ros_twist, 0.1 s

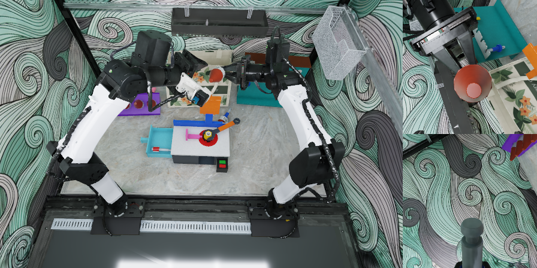R 373 -82 396, 31 92 -24, -49 -6 -87, 15. L 290 -1 461, 54 -69 -48, -26 41 -88, 69. Camera -194 -12 931, 51 0 -86, 1 -100 1

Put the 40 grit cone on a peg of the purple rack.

right_twist: {linear: {x: 0.000, y: 0.000, z: 0.000}, angular: {x: 0.00, y: 0.00, z: 0.00}}
right_gripper: {position: 0.000}
left_twist: {linear: {x: 0.076, y: -0.077, z: -0.052}, angular: {x: -0.04, y: -0.02, z: 0.21}}
left_gripper: {position: 0.069}
